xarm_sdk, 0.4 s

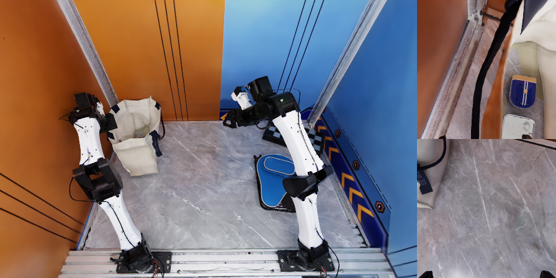R 432 -44 323, 41 54 -74, 48 -82 -32, 79. L 510 518 230, 60 12 -79, 33 -94 10, 49. Camera -136 55 879, 65 0 -76, -1 -100 -1
right.set_servo_cartesian([431.6, -43.8, 323.3, -156.3, -36.2, 15.9])
right.set_gripper_position(698)
left.set_servo_cartesian([509.6, 517.6, 229.8, 172.5, -36.9, 23.7])
left.set_gripper_position(435)

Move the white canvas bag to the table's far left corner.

right.set_servo_cartesian([431.6, -43.8, 323.2, -156.3, -36.2, 15.9])
right.set_gripper_position(706)
left.set_servo_cartesian([476.4, 505.7, 299.3, 172.3, -38.8, 24.4])
left.set_gripper_position(441)
